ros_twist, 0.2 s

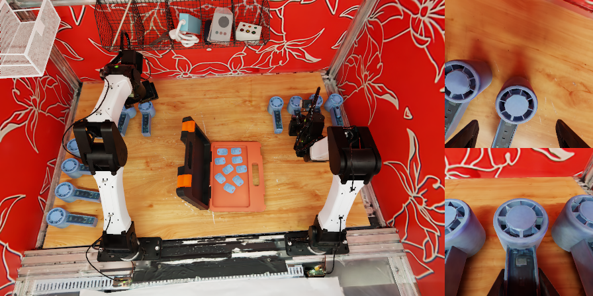R 481 -315 32, 90 0 -44, 0 -100 0, 30. L 527 297 107, 35 10 -93, 35 -93 3, 80. Camera -103 5 888, 47 -1 -88, -3 -100 0

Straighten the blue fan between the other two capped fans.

right_twist: {linear: {x: 0.000, y: 0.000, z: 0.000}, angular: {x: 0.00, y: 0.00, z: 0.00}}
right_gripper: {position: 0.019}
left_twist: {linear: {x: 0.000, y: 0.000, z: 0.000}, angular: {x: 0.00, y: 0.00, z: 0.00}}
left_gripper: {position: 0.081}
